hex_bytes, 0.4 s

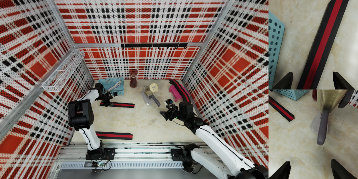R 237 645 321, -50 60 62, 77 -1 63, 72. L -216 727 454, 45 86 23, 28 10 -95, 69. Camera 798, 0 77 64, 100 0 0

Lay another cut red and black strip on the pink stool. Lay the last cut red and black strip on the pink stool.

83D5CD8C18FE79874B2C18227D58AA6EB79996F32F
